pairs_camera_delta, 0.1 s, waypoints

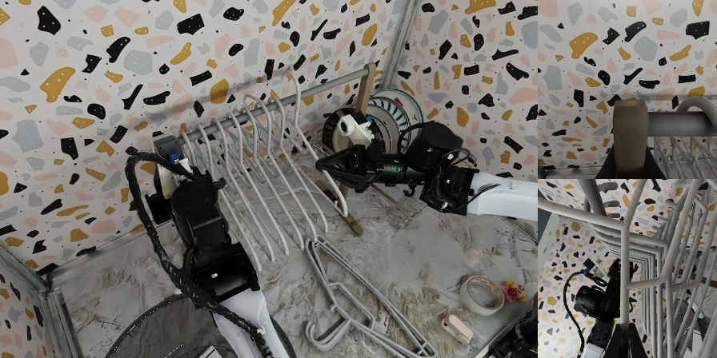R 99 -26 649, -99 -5 -14, -15 41 90, 6. L -177 -24 609, -50 -66 56, 86 -38 33, 17. Camera 870, 1 -64 -77

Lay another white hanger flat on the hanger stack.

R: position x=+19 y=+8 z=-19 rotation rx=+0.1 ry=+0.0 rz=+0.5 grip=-6 | L: position x=+0 y=-1 z=+1 rotation rx=-0.1 ry=+0.6 rz=-0.5 grip=-17
